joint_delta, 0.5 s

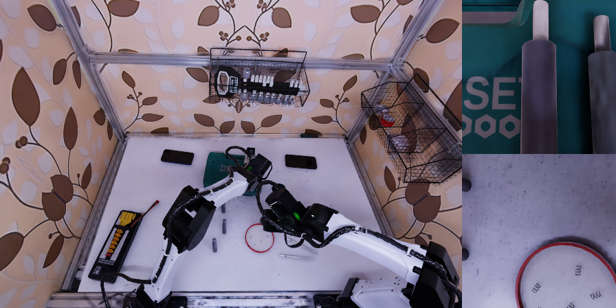R joints 49 79 58 -38 6 48, 236 -55 134, 41 31 -86, 7 -95 -31, 21. L joints -41 126 98 -30 -23 -30, 455 -7 78, 64 -4 -77, -9 -100 -2, 13. Camera -107 92 909, 63 -3 -77, -2 -100 3

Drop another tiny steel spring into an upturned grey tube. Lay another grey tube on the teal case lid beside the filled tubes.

R500500500501500500499 L496511516498498496487
